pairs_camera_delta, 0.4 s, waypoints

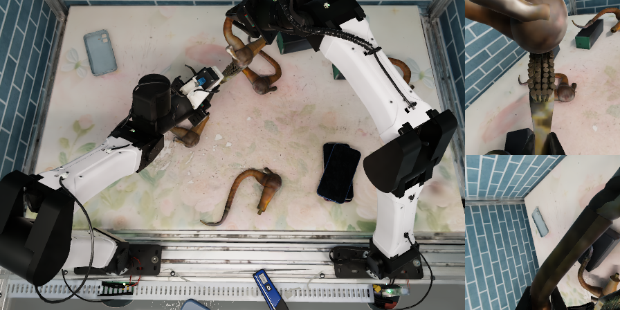R 2 -286 695, -68 -23 70, 55 47 69, 17. L -45 -158 771, 64 -54 55, 62 78 6, 14. Camera 843, -1 -34 -94

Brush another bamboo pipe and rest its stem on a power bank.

R: position x=-49 y=+42 z=-7 rotation rx=+21.3 ry=-15.2 rz=-33.3 grip=-17 | L: position x=+4 y=+72 z=+33 rotation rx=-34.2 ry=+23.0 rz=-5.5 grip=-14
